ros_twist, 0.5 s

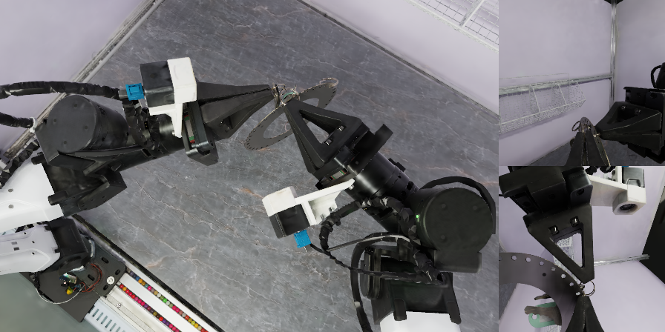R 339 64 386, 12 98 13, 6 -14 99, 2. L 329 108 392, 74 -61 28, -63 -77 -2, 1. Camera 169 7 769, 22 16 -96, 58 -81 0

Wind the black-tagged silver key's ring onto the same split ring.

right_twist: {linear: {x: 0.002, y: -0.001, z: 0.097}, angular: {x: 0.00, y: 0.00, z: 0.14}}
right_gripper: {position: 0.000}
left_twist: {linear: {x: 0.005, y: -0.001, z: 0.091}, angular: {x: -0.16, y: -0.15, z: -0.11}}
left_gripper: {position: 0.000}
